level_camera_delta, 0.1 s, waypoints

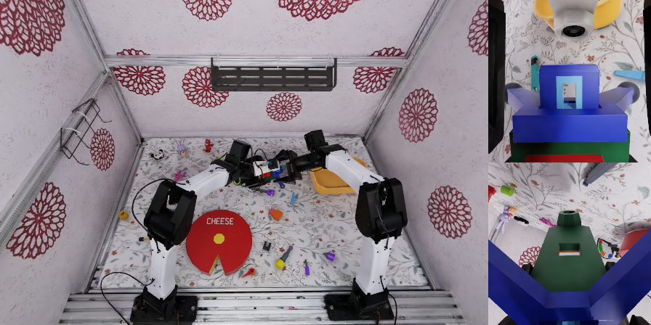R 120 723 556, -84 54 10, 12 35 -93, 72. L 88 754 567, 72 60 34, 11 38 -92, 60. Camera 885, 0 77 64, 100 0 0

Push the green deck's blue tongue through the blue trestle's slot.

R500498501500501500501 L499501500500500500488
